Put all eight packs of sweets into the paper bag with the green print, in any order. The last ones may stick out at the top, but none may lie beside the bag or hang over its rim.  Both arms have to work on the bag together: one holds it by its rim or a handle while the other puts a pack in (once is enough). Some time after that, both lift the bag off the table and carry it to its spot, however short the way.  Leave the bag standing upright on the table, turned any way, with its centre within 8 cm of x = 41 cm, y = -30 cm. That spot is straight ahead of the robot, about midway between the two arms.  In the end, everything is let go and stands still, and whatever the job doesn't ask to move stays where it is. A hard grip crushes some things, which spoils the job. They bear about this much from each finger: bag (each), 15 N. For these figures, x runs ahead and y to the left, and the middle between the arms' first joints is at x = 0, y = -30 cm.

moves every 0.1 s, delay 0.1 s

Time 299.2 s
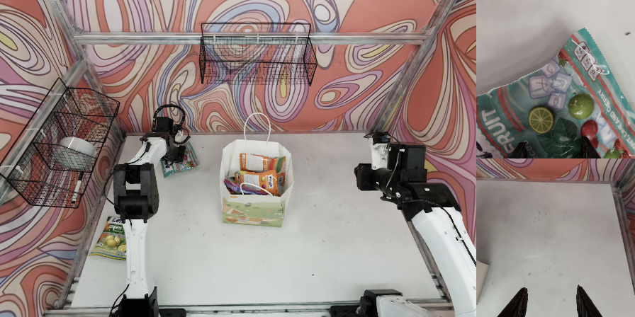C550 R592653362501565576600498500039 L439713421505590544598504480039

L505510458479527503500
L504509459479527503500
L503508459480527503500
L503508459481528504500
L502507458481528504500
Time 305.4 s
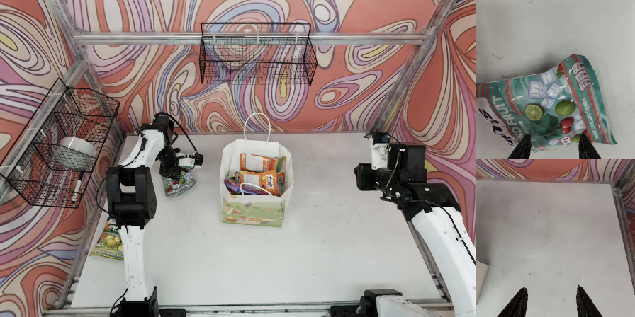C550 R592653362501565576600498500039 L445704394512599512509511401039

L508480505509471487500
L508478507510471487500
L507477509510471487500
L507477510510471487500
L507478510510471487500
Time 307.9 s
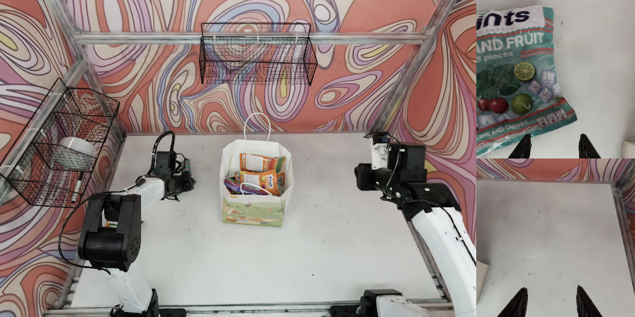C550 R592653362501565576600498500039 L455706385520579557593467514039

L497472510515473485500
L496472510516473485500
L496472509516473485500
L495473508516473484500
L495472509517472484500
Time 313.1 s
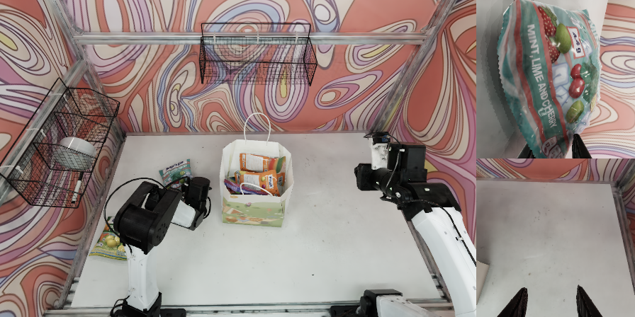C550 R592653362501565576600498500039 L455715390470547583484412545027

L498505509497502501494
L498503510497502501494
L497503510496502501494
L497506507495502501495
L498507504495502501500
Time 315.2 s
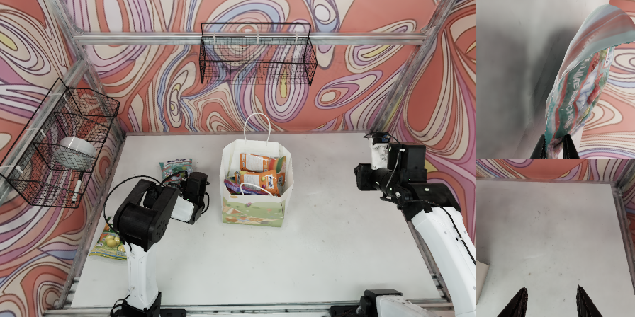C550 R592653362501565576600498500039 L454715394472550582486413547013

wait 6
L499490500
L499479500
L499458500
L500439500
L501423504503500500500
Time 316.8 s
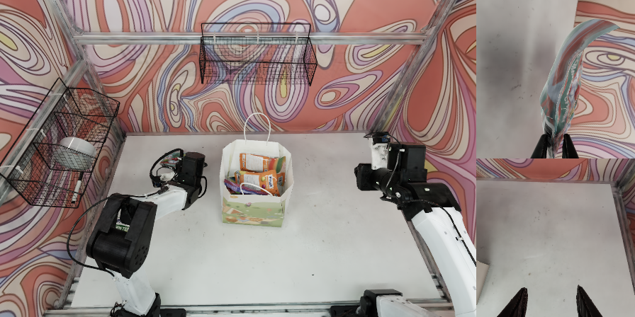C550 R592653362501565576600498500039 L454692394472552581486414550012

L501485503504500499500
L501482505506500499500
L501482505506500499500
L501483505506500499500
L501484505506500499500
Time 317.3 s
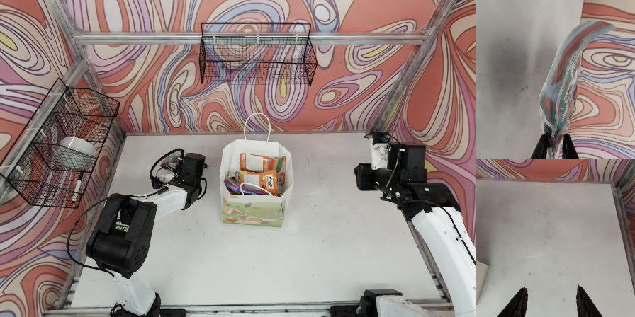C550 R592653362501565576600498500039 L454693393472553580486416552012

L501486505505500499500
L501491504504500499500
L500495503
L500497502
hold
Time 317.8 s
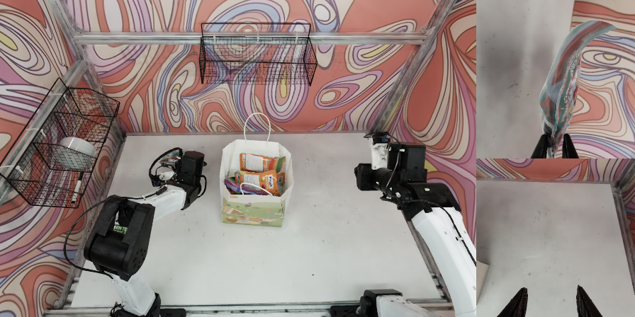C550 R592653362501565576600498500039 L454689394472550582486413548012

hold
hold
hold
hold
L501485501499506504500
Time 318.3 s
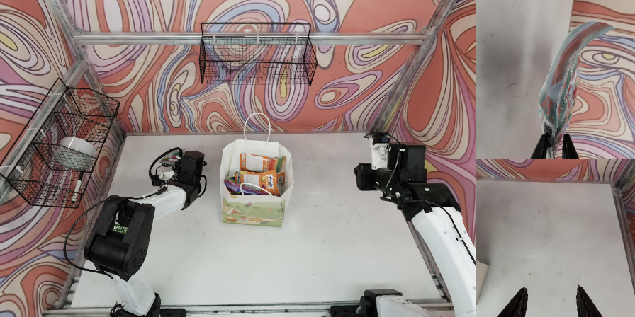C550 R592653362501565576600498500039 L454689394472550582485413548012

L501469501499513508500
L502456501498520511500
L505453500497524512500
L508460499495526514500
L511469497493528515500
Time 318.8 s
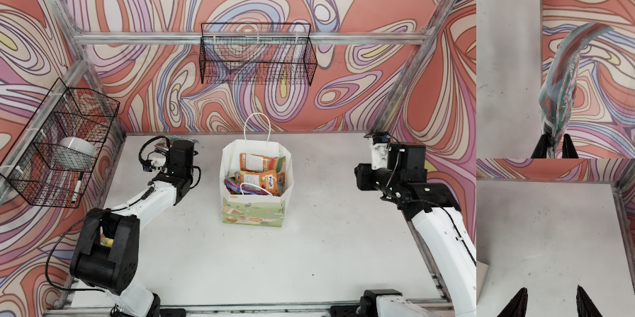C550 R592653362501565576600498500039 L452671396479543588500410544012

L513475495492529515500
L513475494492529515500
L515472493493529515500
L516470492495530515500
L516470490496530514500
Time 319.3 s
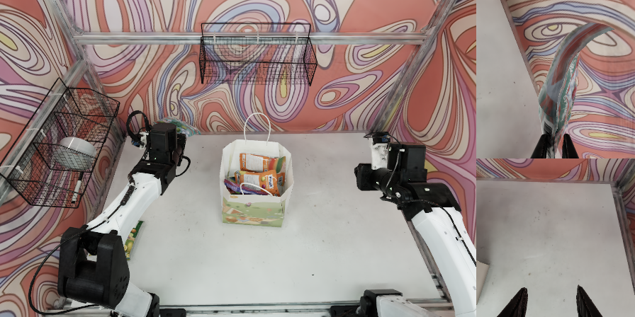C550 R592653362501565576600498500039 L452654396496542591528414541012

L516472489496530514500
L517473488497530514500
L519473487498530514500
L520474484499530513500
L521475483499531513500
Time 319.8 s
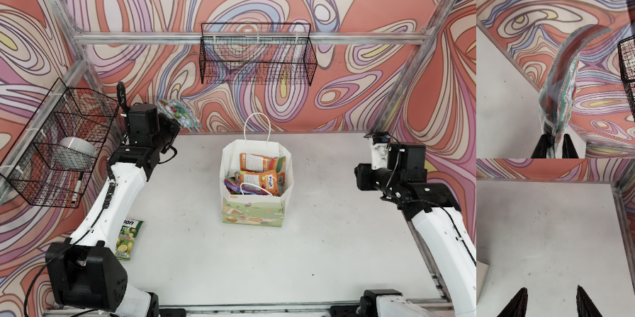C550 R592653362501565576600498500039 L453638394514542590554421528012

L522476482500530513500
L523477482501530512500
L525482482501530512500
L525486483501530512500
L526490484500530512500
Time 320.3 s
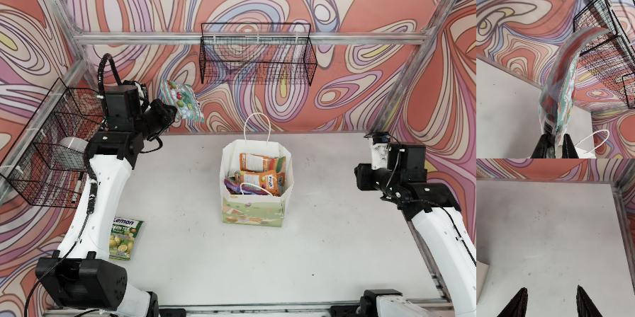C550 R592653362501565576600498500039 L457621389532539586572431504012

L527494485500530512500
L528498484500530512500
L529500483501530511500
L529500482501529511500
L530500481502529510500
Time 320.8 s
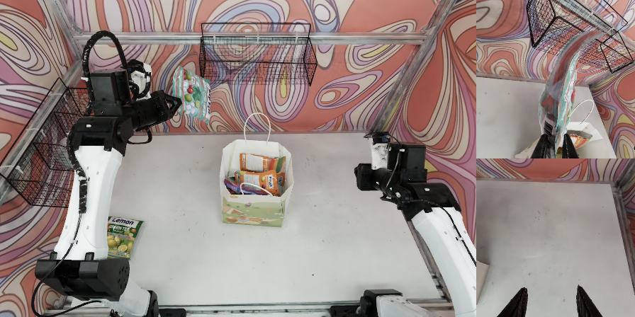C550 R592653362501565576600498500039 L463610383549538579581446476012

L531502481502529510500
L533505480502530509500
L534507480502530509500
L536510479502530509500
L538512479502530509500
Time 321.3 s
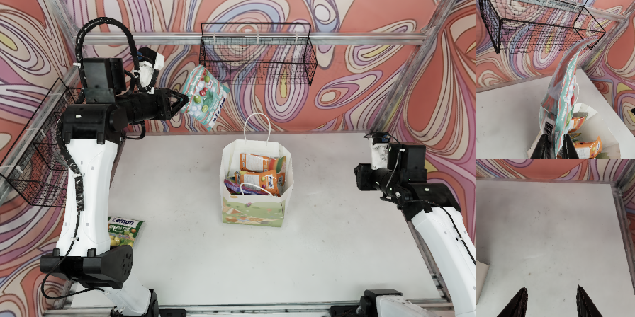C550 R592653362501565576600498500039 L470602377562538569578464449012

L538514479503530508500
L538516480503530508500
L538519480502529508500
L538520480502529508500
L538523479502529508500
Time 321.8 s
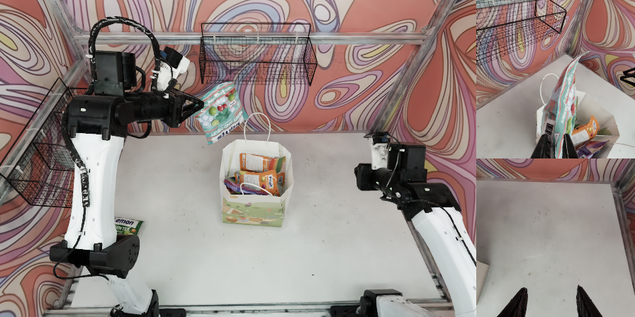C550 R592653362501565576600498500039 L480601370573540555565485425012

L537526478501529509500
L536529478500529509500
L534532479499527509500
L530537480495524509500
L526539482492521508500
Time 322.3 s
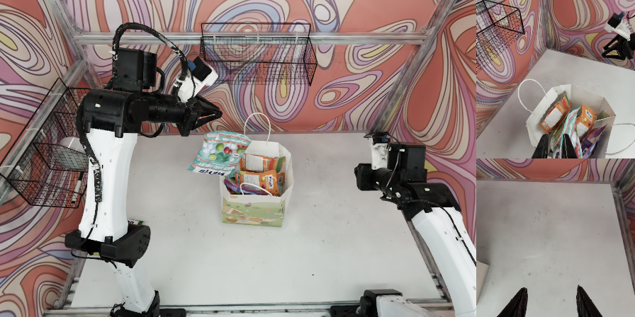C550 R592653362501565576600498500039 L491602363580544541542507409011

L500500500500500500500
L500500500500500500500
hold
L504506497496502499500
L505512500493502499500
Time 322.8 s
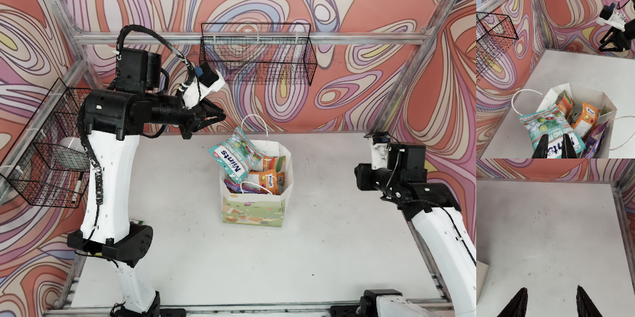C550 R592653362501565576600498500039 L493601361580544541537518409011

L505514501492503499500
L506514501491503499500
L506514501491503499500
L506514501491503499500
L506516501491503500500
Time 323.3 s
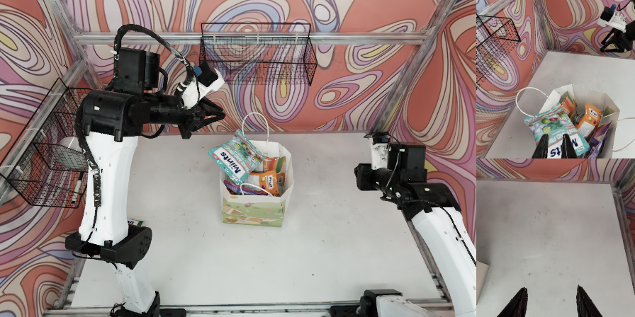C550 R592653362501565576600498500039 L493600361580544542538519409011

L505513500492503500500
L503507499495502499500
L502501496
L501498495
L500494495
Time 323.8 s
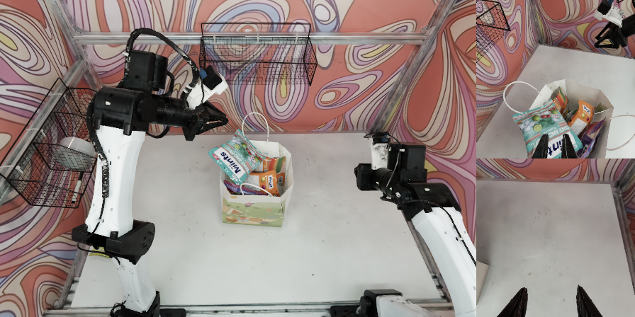C550 R592653362501565576600498500039 L494606363580548535535509407011

L499489495504500499500
L499489496505500499500
L500493499503500499500
hold
L501502503
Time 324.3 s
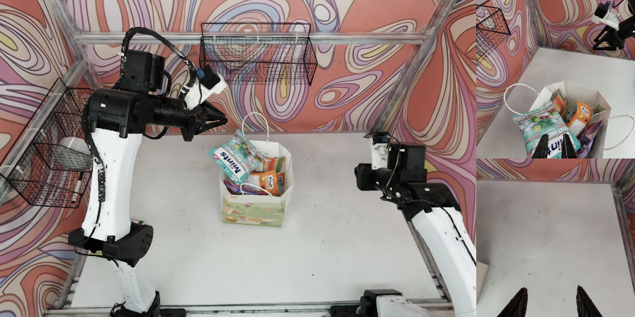C550 R592653362501565576600498500039 L494603361581546537535512407011

L501503503
L500503503
L494511506492499497500
L489518509485498494500
L484523510480498491521
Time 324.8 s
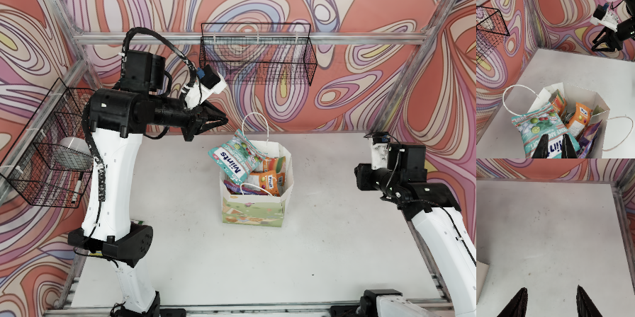C550 R592653362501565576600498500039 L494605361582546535535508407011

L481519510480497489521
L482516505480498487513
L483514501481498486500
L483513499481498485500
L483513499481498484500
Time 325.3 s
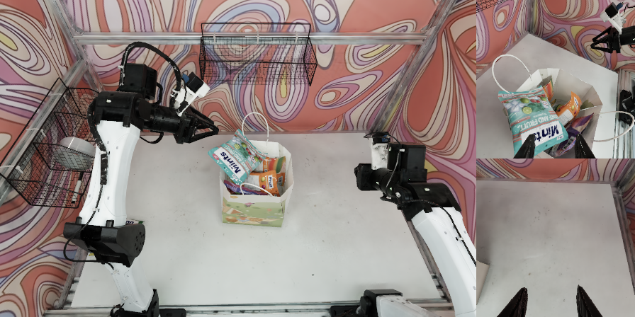C550 R592653362501565576600498500039 L486617367585545526540475412032

L484513499481498484500
L484514500481498484500
L484515499481498484500
L483515498481497483500
L483517498480497483500
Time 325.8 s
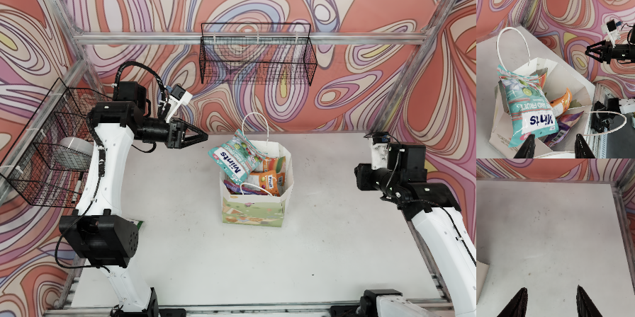C550 R592653362501565576600498500039 L479627369591536520538446424032

L483517497480497483500
L484515497481497482500
L484518498480496482500
L483521499479496482500
L484519499480496483500
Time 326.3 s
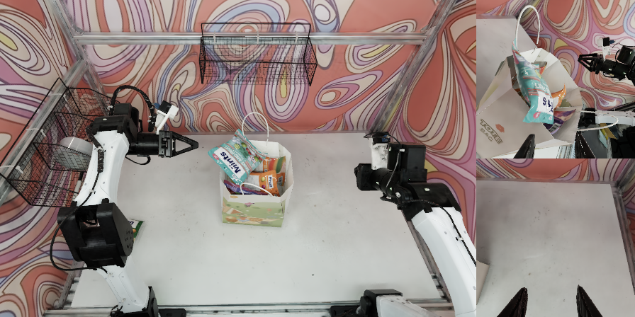C550 R592653362501565576600498500039 L472638369595523518530423443032

L488512499485497486500
L495515500486498488500
L501515500487498489500
L502513501489498491500
L504504501494499494500
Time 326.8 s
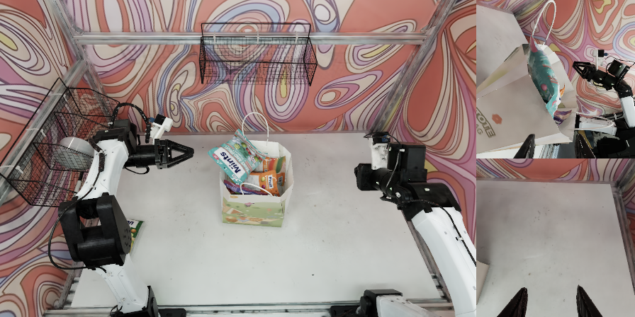C550 R592653362501565576600498500039 L469646370597515519522411459032

L505493501500499496500
L508492499501500496500
L509495498500500497500
L508496500
L507498501
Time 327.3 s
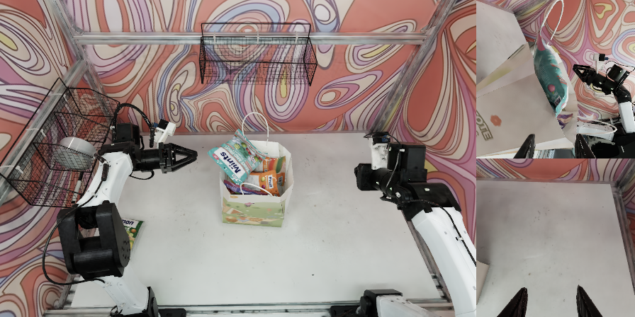C550 R592653362501565576600498500039 L471648370597512521520410461032

L505498500
L502496500
L500495499
L500496497
L500496497
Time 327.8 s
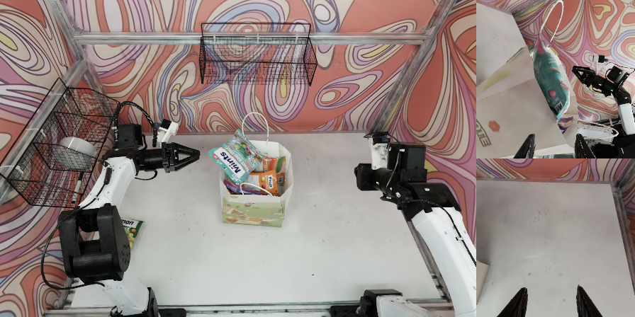C550 R592653362501565576600498500039 L473649371597511521519410461032

L500496496
L500497496
L500498497
L500500498
L500501498
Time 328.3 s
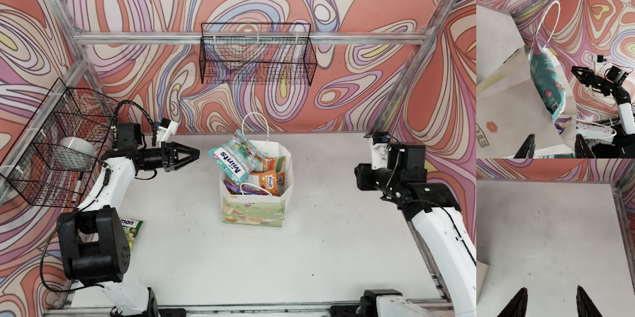C550 R592653362501565576600498500039 L473648371597511521519410460032

hold
hold
hold
hold
hold
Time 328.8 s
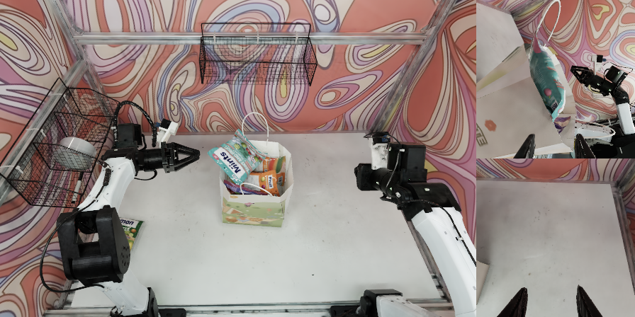C550 R592653362501565576600498500039 L473648370597511521518410462032

hold
L503497502498497499500
L506494504495494499500
L509489508495492499500
L510483515497491500500
L510487518499491501500
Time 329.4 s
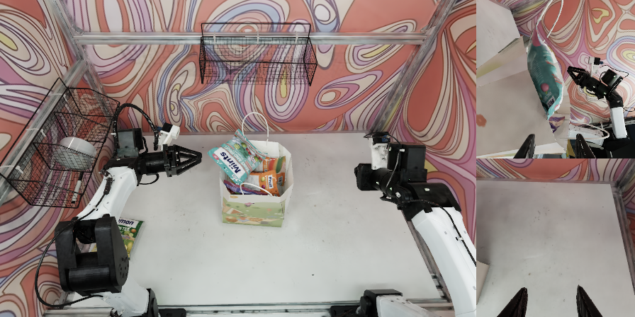C550 R592653362501565576600498500039 L475647368597510522516406469032

L509493518499492501500
L509498517500493502500
L509499517501493502500
L510500516502494502500
L510501516503494502500
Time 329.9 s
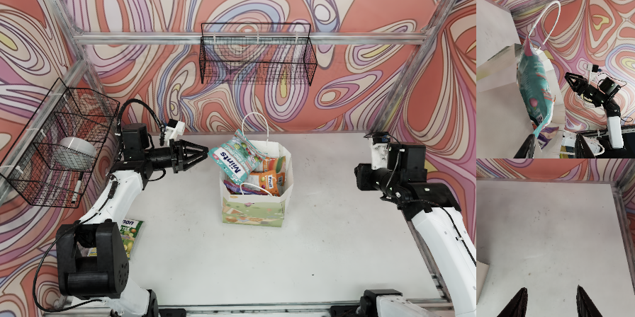C550 R592653362501565576600498500039 L480645370596510524517405473032

L506501515503494502500
L505502515503494502495
L506502515503495502495
L507503514502495502500
L508503514502496501500
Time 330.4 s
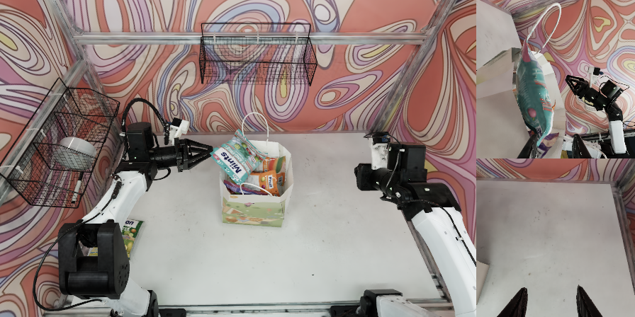C550 R592653362501565576600498500039 L483645371596511526518406473028

L509503515502496501500
L509504515502496501500
L507506514502496501500
L504507514501496501500
L502507513501496501500
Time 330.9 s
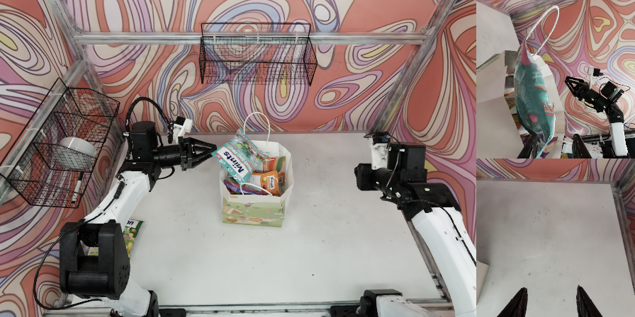C550 R592653362501565576600498500039 L485644372596510526518406472028

L502506513501496501500
L502506513502496502500
L502506513502496502500
L501505511502497501500
L500501508502498501500
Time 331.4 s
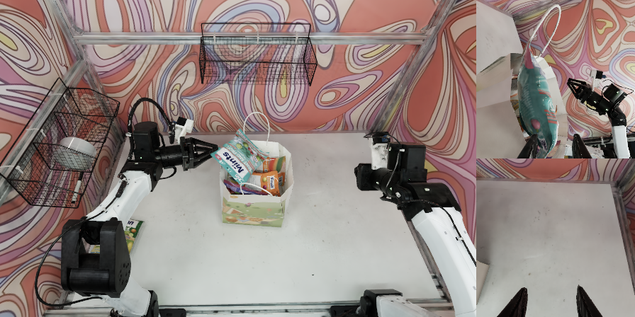C550 R592653362501565576600498500039 L486645373596511527519406473028

L499498505
L500497502
L500496501
L500496501
L499496501
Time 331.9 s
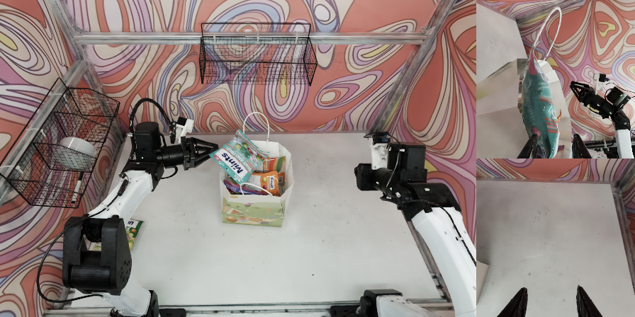C550 R592653362501565576600498500039 L486647375595512529520406473028

L499497501
L500498500
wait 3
L499504498
L498507498
L499508496
L500509493
L501510491
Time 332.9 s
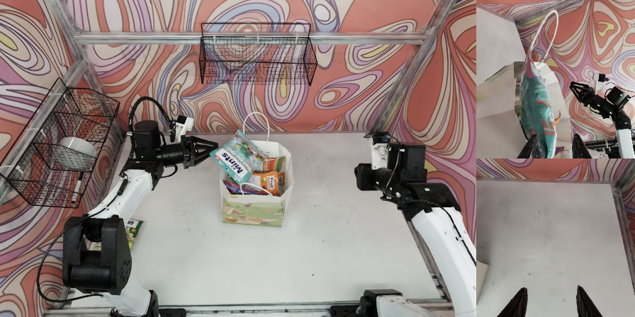C550 R592653362501565576600498500039 L486646375595511529520407471028

L502509490
L502504491500500500495
L503499492501500500495
L503496493502500500494
L502496493502499500494
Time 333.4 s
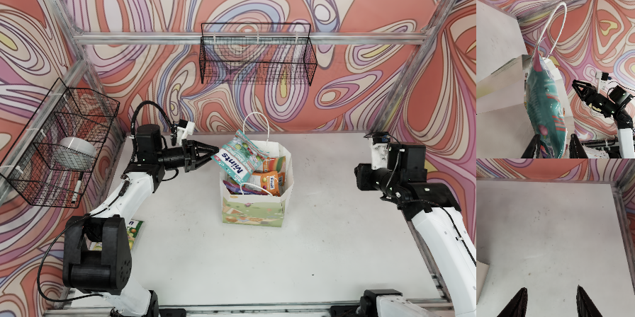C550 R592653362501565576600498500039 L486649374595512528520406473023

L501496493502499500494
L501496493
L501495493
L501495493
L501495494
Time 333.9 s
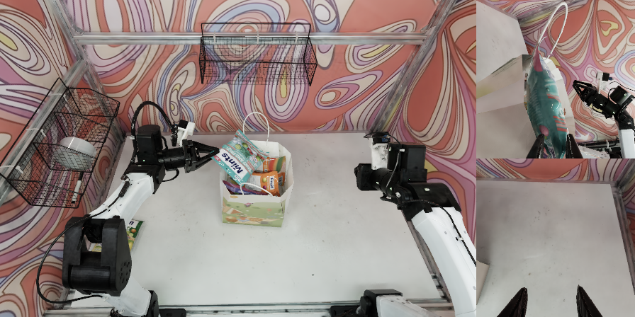C550 R592653362501565576600498500039 L487649374595512530521406472018

L501496496
L501497497
L501498499
L500498499
hold
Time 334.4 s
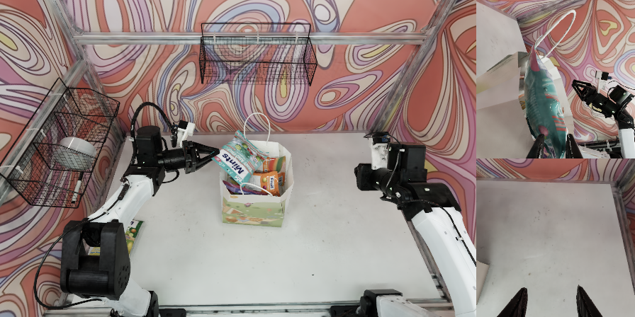C550 R592653362501565576600498500039 L487648373595512530521406472018

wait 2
L497499500
L494498500
L492498501
L491498501
L489498502
L489498502
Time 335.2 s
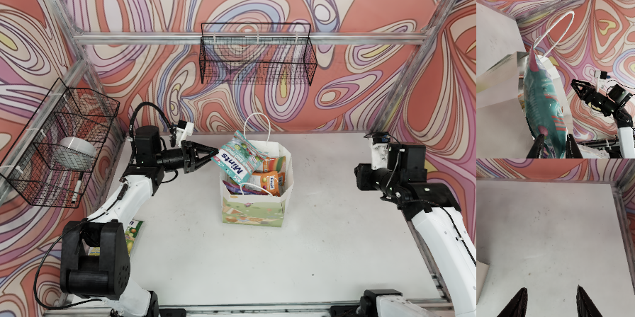C550 R592653362501565576600498500040 L486648373595511530520406471018

L492498502
L494497502
L495498503499500500504
L495499504
L494500505499500500509
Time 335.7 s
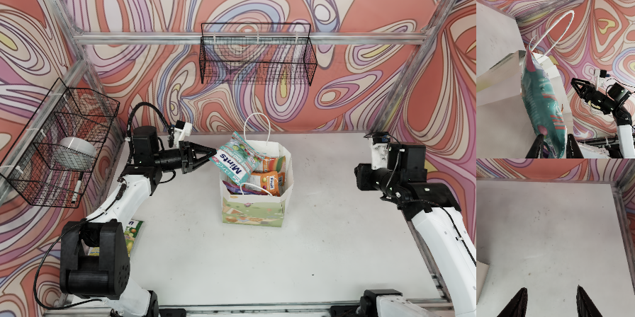C550 R592653362501565576600498500040 L485648372595511529520406471020

L495501505499500500507
L496502505
L496503505
L496504505
L496504506
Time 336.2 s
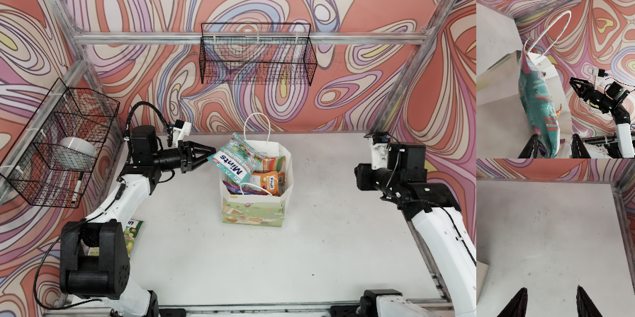C550 R592653362501565576600498500040 L484647372595511528519407470027

L496504506
L497504505
L498506504
L499508503497500500500
L500507502497500500500
L500504501
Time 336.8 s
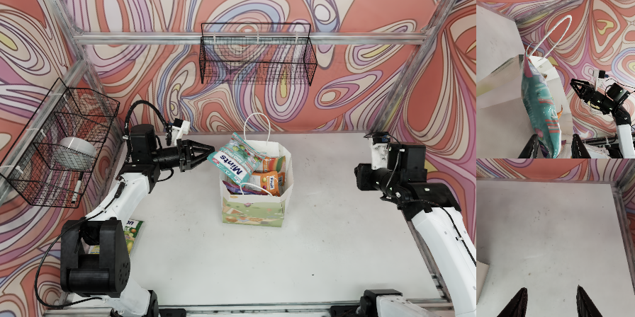C550 R592653362501565576600498500040 L483648374595511529520407470027

hold
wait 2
L500503496
L500506493
L501508490502500500500
L502508487504500501500
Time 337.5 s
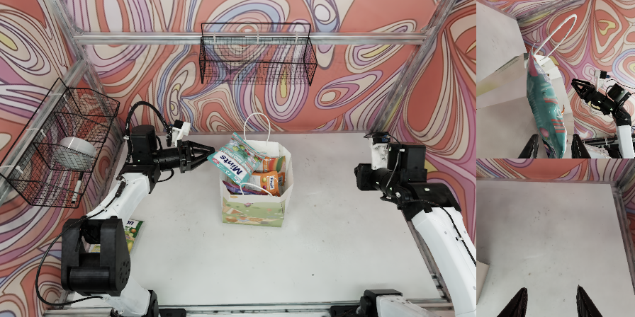C550 R592653362501565576600498500040 L483649373595512528520406472027

L503504486506500501500
L504500485508500502500
L504501486508500502500
L504501488508500502500
L504500490508500502500
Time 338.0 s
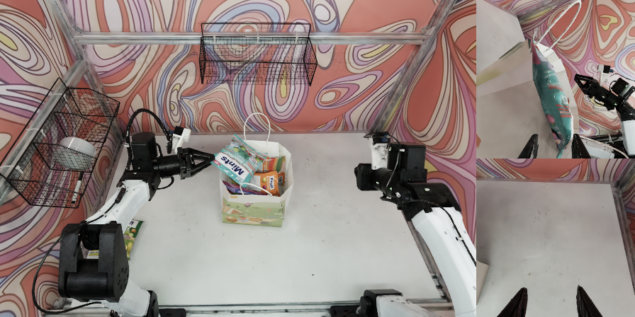C550 R592653362501565576600498500040 L483652370595512528520407469027

L506499493506500502500
L508498494505499501500
L508497495504499501495
L506497496504498501495
L503495498503498501494
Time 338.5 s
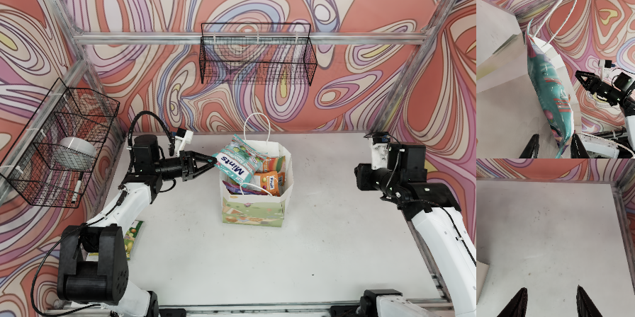C550 R592653362501565576600498500040 L485652368596511527521409465025

L503496498502498501494
L503496498502498500494
L502497498502498500500
L502498499502498501500
L502499498
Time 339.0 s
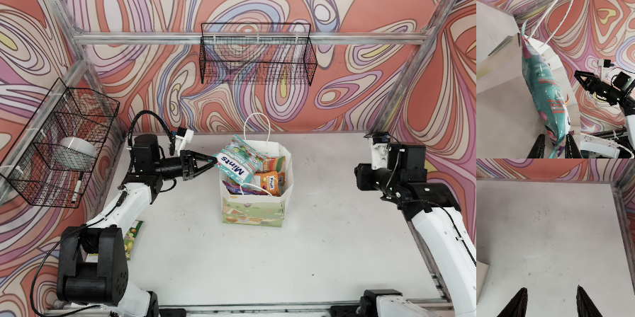C550 R592653362501565576600498500040 L485652368596511527521409464017

L502499498
L502499498
hold
hold
hold
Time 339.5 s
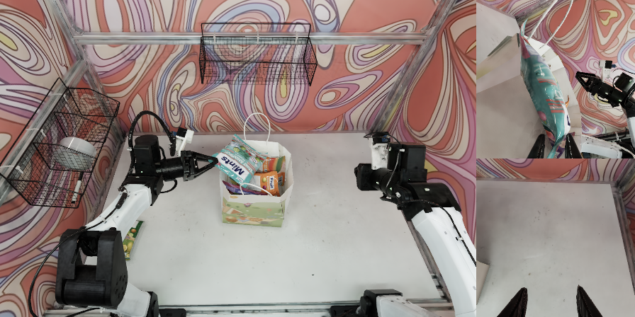C550 R592653362501565576600498500040 L486652368595512529522409464017

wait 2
L502498499
L505497498
L505497498
L503497498
L501497500
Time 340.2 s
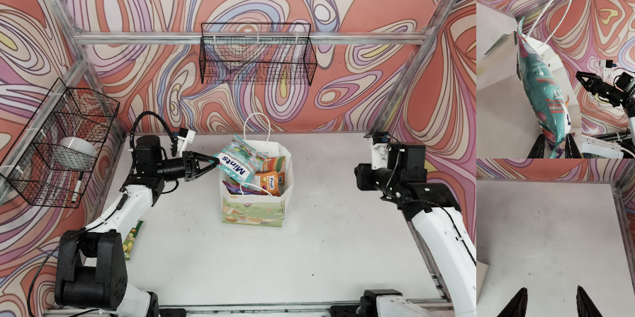C550 R592653362501565576600498500040 L487651367595512529523410463017

L500498500
L500498500
L500498500
L500498500
hold
hold
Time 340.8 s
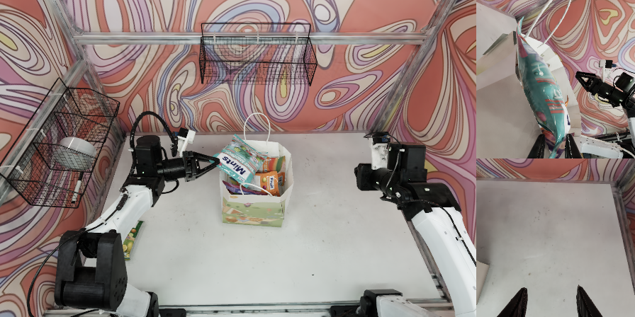C550 R592653362501565576600498500040 L487651367595512529523410464017

hold
L500499500500500499493
L500499500500500499493
L500499500500500500494
L500499500501500500495
